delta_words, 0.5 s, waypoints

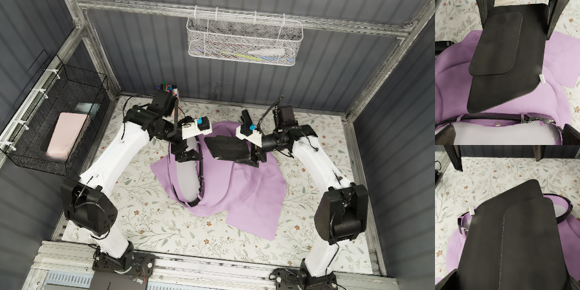R 92 748 454, -85 51 7, 8 0 100, 84. L -46 718 453, 68 72 9, 9 4 -99, 93. Camera 971, 2 85 53, 100 -3 0

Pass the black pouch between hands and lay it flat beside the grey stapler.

R right 184 down 23 away 18 tipnear 1 cw 35 tipleft 1 close 7 L left 172 up 80 near 19 tipnear 2 ccw 37 tipright 1 open 1
